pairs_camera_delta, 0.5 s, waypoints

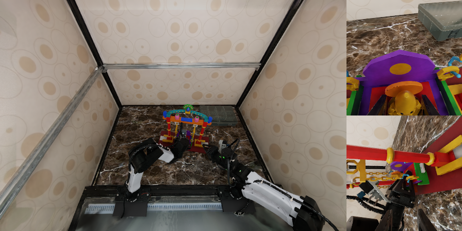R 204 204 805, -51 -35 78, 35 75 56, 29. L 80 167 940, 27 -39 88, 96 22 -20, 40. Camera 897, 0 -65 -76

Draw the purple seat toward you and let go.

R: position x=+0 y=+0 z=+0 rotation rx=+0.1 ry=-0.1 rz=+0.1 grip=+1 | L: position x=-2 y=+0 z=-4 grip=+11
